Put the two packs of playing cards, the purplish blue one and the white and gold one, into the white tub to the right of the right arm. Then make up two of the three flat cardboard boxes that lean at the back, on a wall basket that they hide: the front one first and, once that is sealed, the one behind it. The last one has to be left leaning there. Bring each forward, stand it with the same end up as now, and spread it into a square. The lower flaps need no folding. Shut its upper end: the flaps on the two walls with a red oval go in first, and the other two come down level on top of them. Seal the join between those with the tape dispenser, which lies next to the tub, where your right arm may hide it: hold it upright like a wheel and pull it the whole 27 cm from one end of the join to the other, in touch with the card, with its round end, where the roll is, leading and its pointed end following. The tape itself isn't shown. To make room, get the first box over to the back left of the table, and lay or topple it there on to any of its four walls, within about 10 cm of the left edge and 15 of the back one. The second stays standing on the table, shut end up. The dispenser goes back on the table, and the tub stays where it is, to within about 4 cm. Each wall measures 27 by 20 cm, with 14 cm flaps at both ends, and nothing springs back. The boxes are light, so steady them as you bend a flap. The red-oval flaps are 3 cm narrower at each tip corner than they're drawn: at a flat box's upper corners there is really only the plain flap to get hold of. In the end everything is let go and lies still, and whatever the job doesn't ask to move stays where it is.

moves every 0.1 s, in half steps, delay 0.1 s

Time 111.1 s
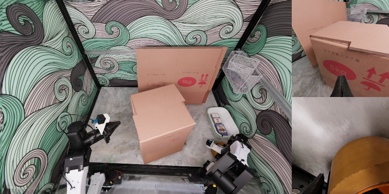C551 R610722302502600501570498571055 L459640325578517561561501421000

R498508500
R496506498
R496504498
hold
hold
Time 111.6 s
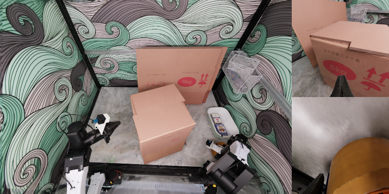C551 R610723302502600501570498571056 L459640325578517561561501421000

hold
R498470498
R498440498
R500412500
R502422502
R492424505502502504500
R487424509506504506500
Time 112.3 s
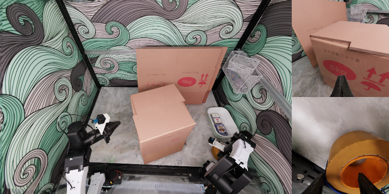C551 R611713303503600502570496571056 L459640325578517561561501421000

R494406523512506503500
R491426519510506503500
R485442537519508509500
R480456556527510512500
R485458565533510512500
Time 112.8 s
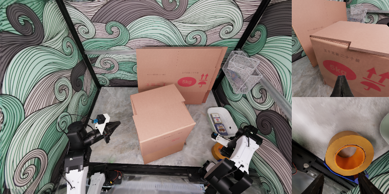C551 R611700307503600508571492570056 L459640325578517561561501421000

R488458581539512511500
R489460593543514513500
R492464587541512511500
R491456593545512513500
R489450597547510515500
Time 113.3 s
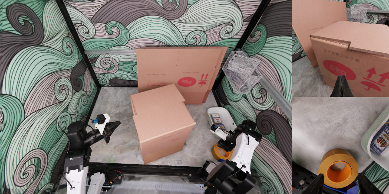C551 R608696319497597526575485564056 L459640325578517561561501421000

R488450591545508515500
R485444593545506517500
R481438596548506521500
R480440588543504519500
R476432588546502521500 L515506509502502498500
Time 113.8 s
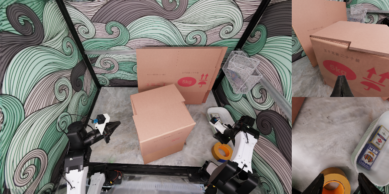C551 R604691332489589545579481558056 L459640325578517561561501421000

R470426588546500525500 L527510518504506496500
R472428582542498523500 L532514522504508494500
R468422581542496527500 L530522532503506492500
R462416579542494529500 L533522540505504490500
R465420569540494525500 L533520538505504492500
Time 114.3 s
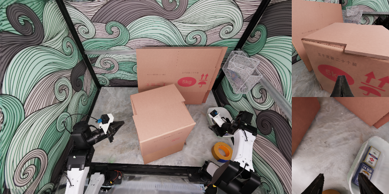C551 R598684344477577560581481555056 L465641326582513556556502417000

R457412565540490527500 L518512533504500494500
R452408564540488531500 L504504526504496496500
R456412557536488528500 L499504516
R450410552536484529500 L501510512
R443406548534480532500 L501516510
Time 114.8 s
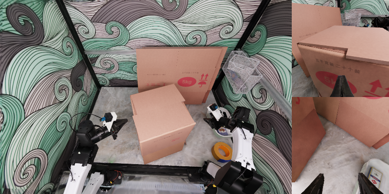C551 R589675353462561569581486557056 L468642329583509555555503417000

R447412542532480528500 L503518510
R440410534530476528483 L503516508
R434408529530474530483 L502508506
R438414525528474526490 L500502504
R433412517526472526486
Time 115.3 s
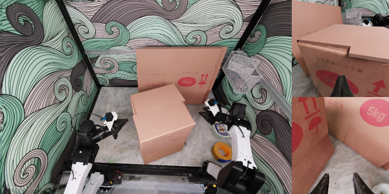C551 R578666359445546570576493565039 L468643331583509556556501417000

R429410513524468528486
R436416509522470525493
R436416503522470525487
R440420496520470523487
R441422494520470521493
